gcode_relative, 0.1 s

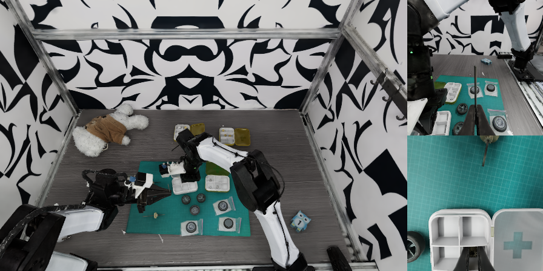R 348 22 28, -7 32 -95, 98 18 -1, 7. L 227 66 167, 7 -99 -8, -100 -7 1, 1. Camera -109 -33 892, 62 -3 -79, -2 -100 2

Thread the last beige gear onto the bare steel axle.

T1 G91 G1 X-1.6 Y-1.2 Z7.6 A-0.5 B0.6 C-0.1 S0.0
T2 G91 G1 X0.0 Y0.0 Z0.0 A0.0 B0.0 C0.0 S0.0
